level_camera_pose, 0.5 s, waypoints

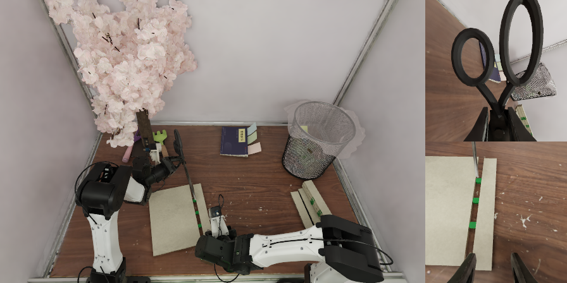R 27 821 315, -21 68 70, 96 1 28, 39. L -113 791 597, 72 13 68, 38 -90 -23, 22. Camera 888, 2 75 66, 100 -2 0
R507705329479568570596501528039 L472698399572513568538410477022

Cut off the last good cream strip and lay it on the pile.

R501707328478560577597505524039 L472698399572513568538410477000
